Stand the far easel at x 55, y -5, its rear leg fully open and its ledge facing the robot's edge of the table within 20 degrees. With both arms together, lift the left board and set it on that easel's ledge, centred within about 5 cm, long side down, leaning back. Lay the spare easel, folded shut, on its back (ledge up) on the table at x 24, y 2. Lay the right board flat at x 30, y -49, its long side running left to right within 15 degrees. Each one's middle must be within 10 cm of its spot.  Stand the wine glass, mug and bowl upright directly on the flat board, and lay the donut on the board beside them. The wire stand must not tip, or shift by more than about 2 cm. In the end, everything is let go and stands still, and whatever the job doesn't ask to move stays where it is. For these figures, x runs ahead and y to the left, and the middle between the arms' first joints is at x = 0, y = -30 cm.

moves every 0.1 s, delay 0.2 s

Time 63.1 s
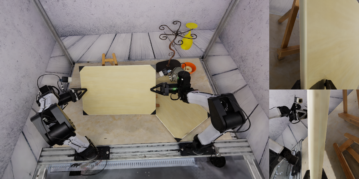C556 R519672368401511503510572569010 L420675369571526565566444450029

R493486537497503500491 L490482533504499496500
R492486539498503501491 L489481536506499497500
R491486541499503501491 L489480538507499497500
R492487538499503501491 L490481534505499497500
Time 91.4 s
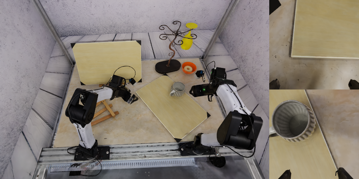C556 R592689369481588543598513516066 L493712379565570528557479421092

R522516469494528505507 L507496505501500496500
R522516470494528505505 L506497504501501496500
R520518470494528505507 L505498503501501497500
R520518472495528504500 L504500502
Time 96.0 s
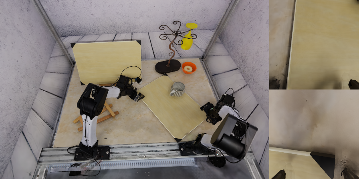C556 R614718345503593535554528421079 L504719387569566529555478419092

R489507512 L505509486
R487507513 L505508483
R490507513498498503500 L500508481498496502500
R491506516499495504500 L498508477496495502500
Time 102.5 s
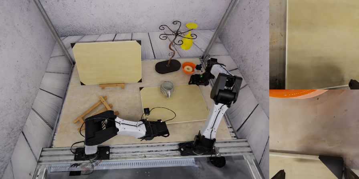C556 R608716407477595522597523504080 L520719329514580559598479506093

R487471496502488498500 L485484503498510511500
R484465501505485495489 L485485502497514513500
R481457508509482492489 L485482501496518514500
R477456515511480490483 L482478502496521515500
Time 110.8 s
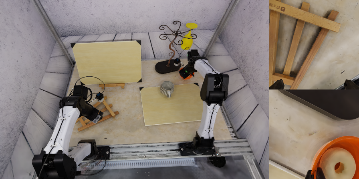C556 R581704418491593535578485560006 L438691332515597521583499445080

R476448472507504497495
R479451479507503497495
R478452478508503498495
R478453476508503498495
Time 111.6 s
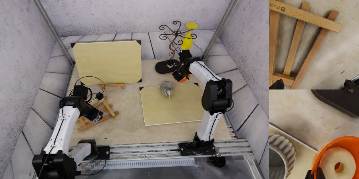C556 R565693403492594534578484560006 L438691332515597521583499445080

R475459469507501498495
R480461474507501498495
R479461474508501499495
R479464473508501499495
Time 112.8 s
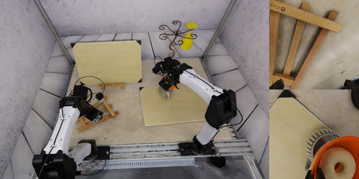C556 R540684380491594533572483568006 L438691332515597521583499445080

R479476470509500500495
R483475475509500500495
R483478477509501501495
R484482478510502501495
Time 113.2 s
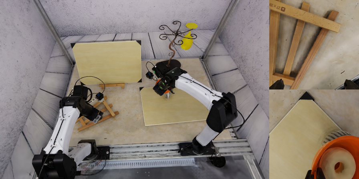C556 R531683371490594533568482571006 L438691332515597521583499445080

R481486475510502501495
R483483481510501503495
R483487486512503504495
R484492489513505505495
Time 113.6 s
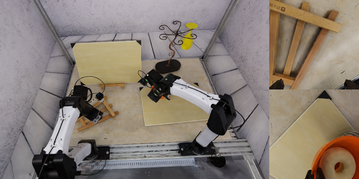C556 R523686362491594532564481574006 L438691332515596521583499445080

R482499487513506505495
R484493490512505505495
R487498497513507506495
R490506503514509506495
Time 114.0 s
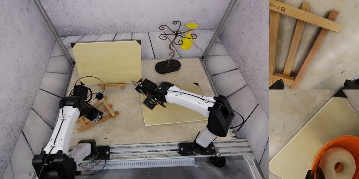C556 R517692354491594534564479574006 L438691332515597521583499445080

R492518502513510505495
R492511502512508505495
R493509507511506505495
R495507512511505506495
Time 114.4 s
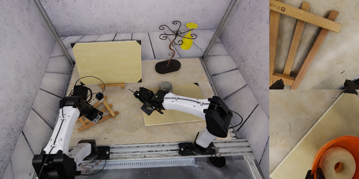C556 R515702350492593537567478570006 L438691332515597521583499445080

R497505513511504505495
R498504511510504504495
R499504508508503503495
R502506504505503501495
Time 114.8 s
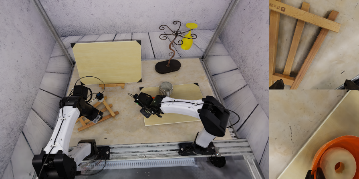C556 R513706351490590541570477568006 L438691332515596521583499445080

R503508501503502500495
R505509499
R506509496
R508510495
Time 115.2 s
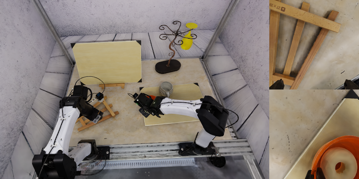C556 R511707354487587547571475565006 L438691332515596521583499445080

R508509494499501498525
R508509494499501498525
R508508494499501498519
R505498497
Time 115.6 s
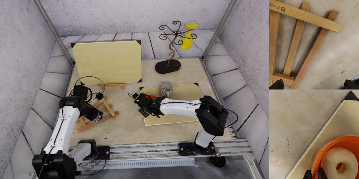C556 R512710353488588546571475566028 L438691332515596521583499445080

R503494499
R502493499
R502478497
R502463495
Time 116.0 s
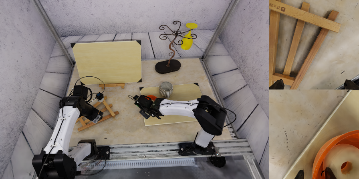C556 R513711352490589545571475566029 L438691332515596521583499445080

R502451492
R499458496
R507462504506500504508
R519467511510501506508
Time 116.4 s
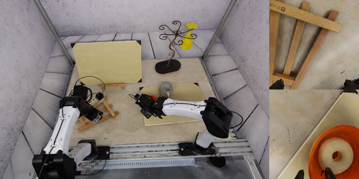C556 R513701350487588546572476565029 L438691332515596521583499445080

R522471513511501506505
R525470521513500508508
R523471527514499510508
R525473529515499510505
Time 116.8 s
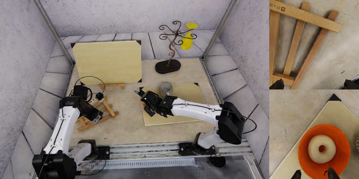C556 R519694351483584551574477563038 L438691332515596521583499445080

R524473530515497511508
R522472530515496511508
R522473532515495511500
R511478524512495509500
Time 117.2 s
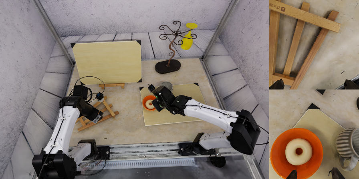C556 R531687360477575562579478557051 L438691332515596521583499445080

R511479524513494509506 L508499502500505501500
R513479526513493509506 L516499504500510501500
R522478530514494510500 L522498506499514502500
R514477525513495508500 L516497507500510502500
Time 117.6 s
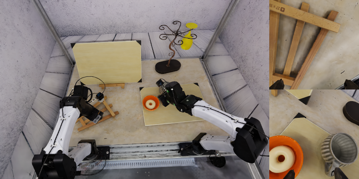C556 R538684366472568567581479555055 L439691332516597521582499443080

R510476524514493508507 L516495509501511502500
R512477526514493508507 L519494510501512502500
R522477531515494509500 L524495511501515502500
R516480525513495507500 L518496509501511501500
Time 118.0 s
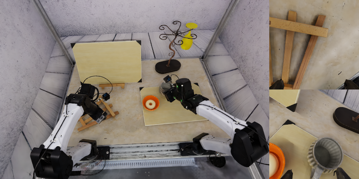C556 R547682375466560573583482553063 L446691333517597517573499431080

R512482525513493506506 L518496509501511502495
R513484527513492507506 L522496510501513502495
R522485532514494508500 L529495512501516503500
R516486525512495506500 L521497509501512502500
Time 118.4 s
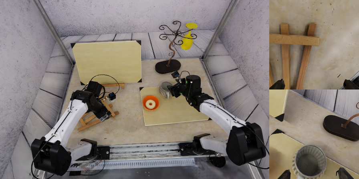C556 R555678381463552577585484551067 L451690335518597514564500423077

R513484524514493505507 L522497510501512502500
R514481527515493506507 L525497510501513502500
R524482533515494507500 L533496513501516503500
R518483526513496505500 L525497510501512502500
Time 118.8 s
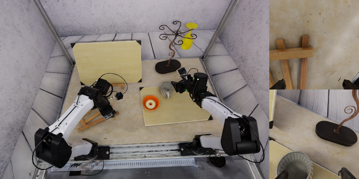C556 R563678390459543581586488550075 L460690338518598511551501414076

R516476528516495505506 L526498511501511503500
R517469532519494506506 L530499511501512503500
R525471539519495507500 L538499513500515504500
R521475531515497505500 L529500509500512503500
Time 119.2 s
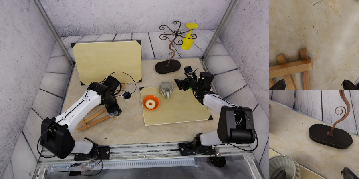C556 R571679397456535583586490550080 L469689341517598509539502408076

R518474529516496505507 L528500510501511503500
R519472530517496506507 L531501510501512504500
R526474536518496507500 L539502513500514505500
R523479529515498505500 L531503509500511504500
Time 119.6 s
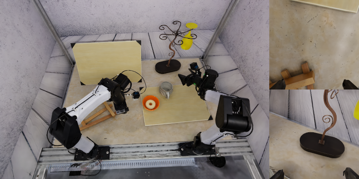C556 R578678405454526585587493549085 L479690344516598507527503404076

R521479528516497505507 L528505507499510505494
R520477530517497506507 L529505507499510506494
R525478537518497507500 L538505511500512506500
R523483528514498506500 L530506506499510505500
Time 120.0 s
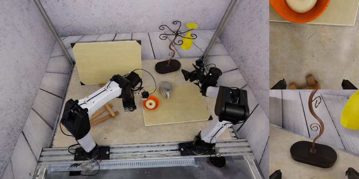C556 R585676415452513587587495549093 L491690349514599506514504401071

R522483527515498506500 L527508505499510506500
R520481528516498506500 L528508506499510507500
R523482535518498507500 L535509509500511507500
R519488526514499506500 L527510505499509506500
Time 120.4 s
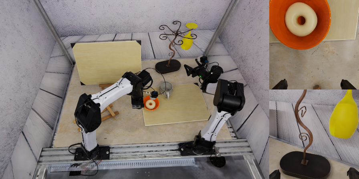C556 R592675423452502588588498548093 L502691352512599506504505400071

R517489524514499507500 L525513503498509507500
R515488524515500508500 L526513504498508508500
R515487528516500508500 L530513507499509508500
R513492523513501507500 L524515504499508508500
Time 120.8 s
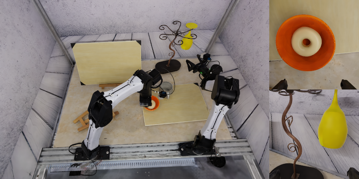C556 R597673434452486586587500549093 L515693357510599506494507400071

R510494521510501505500 L508513497497506508500
R507493520508501503500 L496509495497503507500
R504493520507501502500 L492506495497501506500
R502498519505501502500 L494506497498501505500
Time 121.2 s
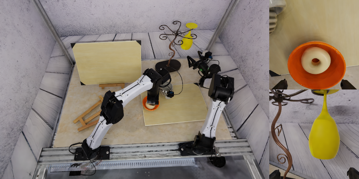C556 R600672441453476585587502549093 L523695359508599506487507401071

R499503517503501502500 L496505498498501504500
R499505515502501502500 L497506499499501503500
R500506514 L497506499499500503500
R501506514 L497506498
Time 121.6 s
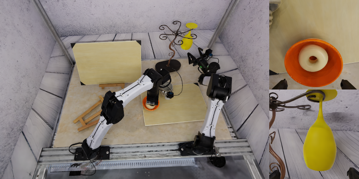C556 R600670445453472584587501549093 L522695358506600506487507401071

R502507515501502502500 L498506498
R501509514 L499504499
R501510511 L499502499
R501511508
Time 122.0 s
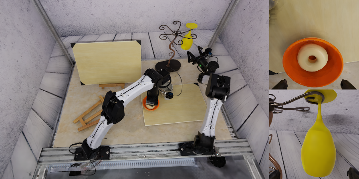C556 R600669448454469583587501549093 L522696358504600505486506401071

R502509507
R502508506
R502509506
R501509505
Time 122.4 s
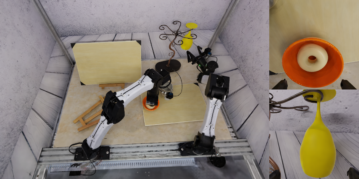C556 R600670449454469583587502549093 L521696358504600505486506401071

R500506503
R499501502
R499497500
R500497500
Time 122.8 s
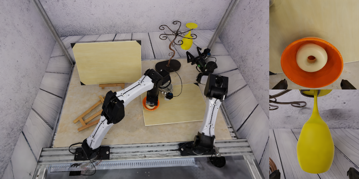C556 R600672450455470584588503548093 L521697358503600505486505401071

R500498499
R500498499
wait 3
R495499512 L500512502
R489499524 L499524504
R485501534 L499532506
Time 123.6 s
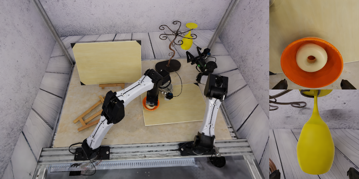C556 R600672451455470584588503548093 L521697358503600504486505401071

R482509537 L504527509502501497500
R486515534495501501500 L507520512504501495500
R492517530494501501500 L507518514504500494500
R498515523495502501500 L504514510503501496500
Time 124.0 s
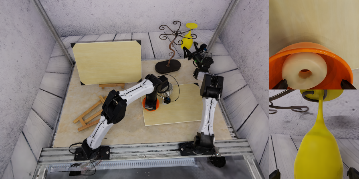C556 R594668460453466582587499549093 L519708357500600501486501401071

R500513518495502501500 L505510508502501496500
R500512513496502500500 L505504506502501497500
R499511509496501500500 L503505504
R499510506 L503505504
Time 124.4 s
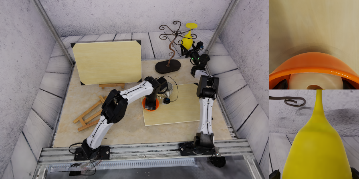C556 R592670466454467583587501549093 L520713359502600503487504401070

R500509504 L503505504
R500508503 L502505504
R500508503 L502506504
R500508503 L502506504
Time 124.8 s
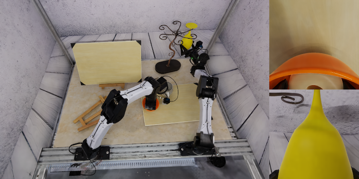C556 R592670467454469583587502548093 L520713359502600504487504401069

R500507502 L502506504
R500505501499500500495 L502506504500501499495
R499501500500500500495 L502506504500501499495
R500499500501500500491 L502505504500501499491
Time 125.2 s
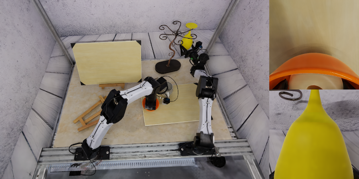C556 R592672468455470584588502548092 L520713359503600504487504401068

R499499500501500500491 L501503503500501500491
R500499500501500500491 L500503502500501500491
R500500500500500500491 L500500500500500500491
R500500500500500500491 L500500500500500500495
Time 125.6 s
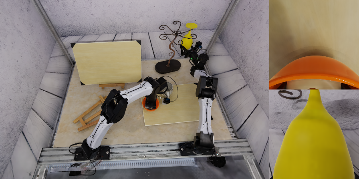C556 R592673468455470584588503548081 L520714360503600505486505401059

R500500500500500500491 L500500500500500500495
R500500500500500500491 L500500500500500500495
R500500500500500500495 L500500499500500500506
R500495499500500500495 L500492499
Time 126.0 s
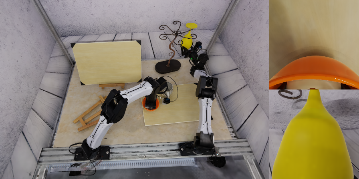C556 R592673468455470584588503548074 L520714360504600505486505401059

R501490499501500500495 L499484499
R501487499501500500506 L499474499
R501484499 L500466500
R501482499 L500465499
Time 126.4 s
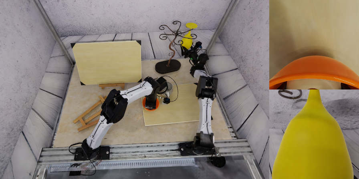C556 R592673468455470584588503548074 L521714360504600505486506401059

R501483499 L497474496
R501482499 L495479494
R501481499 L494482494498500503500
R501481499 L496480495
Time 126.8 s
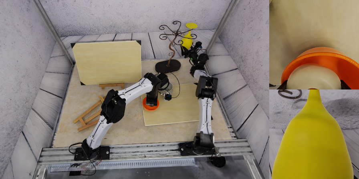C556 R592673468455470584588503548074 L522706362506600507486508401059

R501480499 L497480496
R501480499 L496482495
R501479499 L496484496
R501479498 L496484496
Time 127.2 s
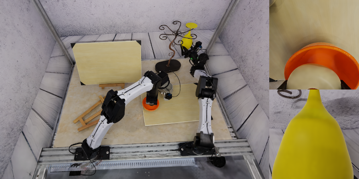C556 R592673469455471584588503548074 L522702361505600506486507401059

R501479498 L496486496
R501479498 L496488496
R501479498 L496490496
R501479498 L497491496
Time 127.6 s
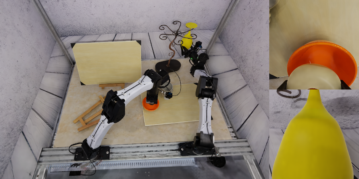C556 R592673469455471584588503548074 L521700361505600506486506401059

R501479498 L498491497
R501480498 L498492497
R502481498 L499493498
R502486498 L498496498
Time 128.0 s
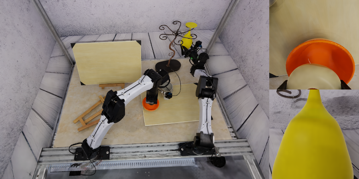C556 R591671469455472584588503548074 L521698361504600505486506401059

R502492498 L499497498
R502499499 L500498499
R502502499 L500498500
R501502499 L501498500
